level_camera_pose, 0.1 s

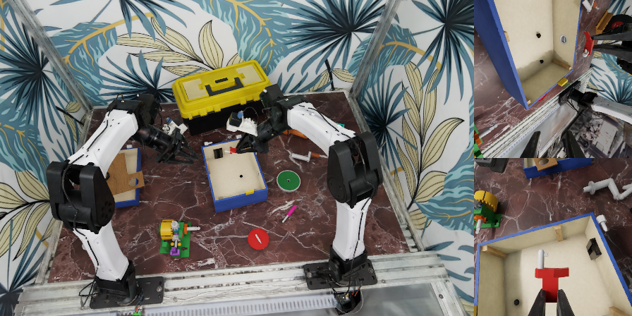R -1 721 506, -73 67 -11, -1 14 99, 13. L -142 683 447, 76 63 -13, 64 -75 16, 26. Camera 882, -1 84 55, 100 1 0
R500680377427567489499514599013 L465671362576563487564425516026

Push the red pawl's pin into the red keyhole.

R492672363419552471481523595000 L473667364590539480543414528024
